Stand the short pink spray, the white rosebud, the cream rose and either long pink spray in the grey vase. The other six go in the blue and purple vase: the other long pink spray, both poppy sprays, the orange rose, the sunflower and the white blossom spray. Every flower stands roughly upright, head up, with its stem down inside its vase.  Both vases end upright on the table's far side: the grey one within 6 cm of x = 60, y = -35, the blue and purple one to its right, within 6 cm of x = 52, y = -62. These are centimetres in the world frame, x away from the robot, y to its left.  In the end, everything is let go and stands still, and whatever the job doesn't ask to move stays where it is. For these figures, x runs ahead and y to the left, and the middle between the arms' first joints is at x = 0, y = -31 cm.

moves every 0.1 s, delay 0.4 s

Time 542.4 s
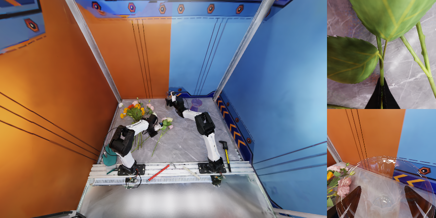C550 R517677440457516589590500544093 L479715355516598509553499415003

R500505500
R500505500
R500505500
R500505500
R500505500
R500504500
R500504500
R500504500
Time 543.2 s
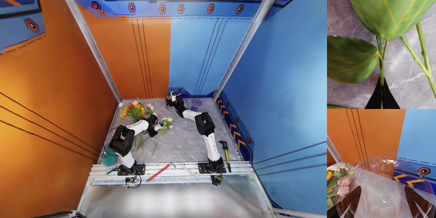C550 R517677440457516589590500544093 L479715355516598509553499415003

R500504500
R500504500
R500504500
R500504500
R500504500
R500504500
R500504500
R500504500
R500503500
R500504500
R500503500
R500504500
R500503500
R503503497 L500486500501500498498
R505503493 L500472500502500496498
R507503489 L501458500504500494498
R508496487 L502447501506500492498
R508483488504501502500 L501446501506500491498
R511471480506501503500 L501448502506500491498
R514466473507501504500 L501452501506500491498
R516464467507500504500 L502451502507500491498
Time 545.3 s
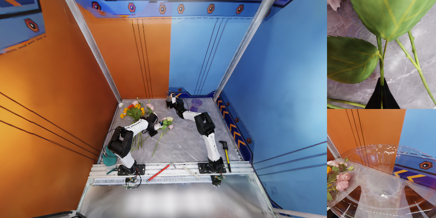C550 R518684438457521588590500544093 L479709355519598509553498415003

R511462477508500504500 L501461502506500493498
R512464476508501504500 L504460507508500492498
R515468472508501504500 L506459511509499491498
R520474464507502504500 L507454515511498490498
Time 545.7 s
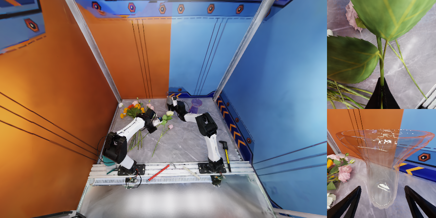C550 R522687431457524587590500544093 L480695357526595516554499416003

R513473472507500504500 L506457518512497490498
R509472471508499504500 L507452528516494489498
R509471469508499504500 L508451528516494489498
R513473462508500504500 L510449526516495488498
